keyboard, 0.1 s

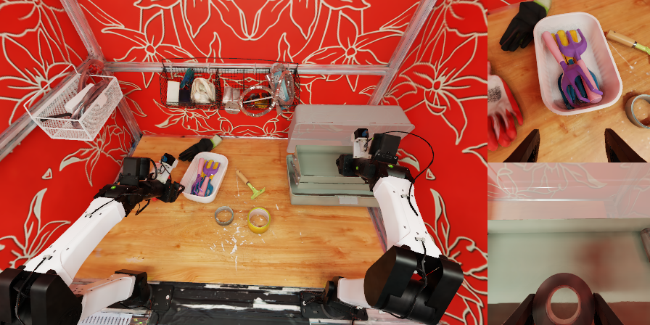R 358 562 479, 2 66 75, 100 1 -4, 51. L -253 631 432, 32 72 61, 89 -1 -45, 60. Camera 794, 0 76 65, 100 1 0

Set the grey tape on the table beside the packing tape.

R> r1 x12 L> x1
